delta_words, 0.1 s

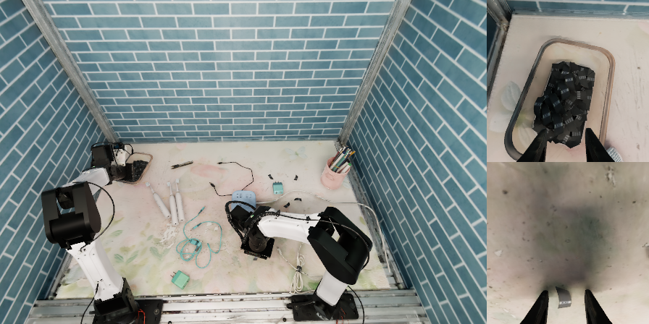R 50 867 305, 2 100 -2, 95 -3 -30, 36. L -484 805 632, -3 75 67, 100 -1 6, 38. Camera 881, 0 76 65, 100 0 0

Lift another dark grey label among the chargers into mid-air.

R right 3 down 10 near 3 tipnear 2 tipright 2 open 1 L right 73 up 47 near 43 tipaway 2 cw 14 close 1
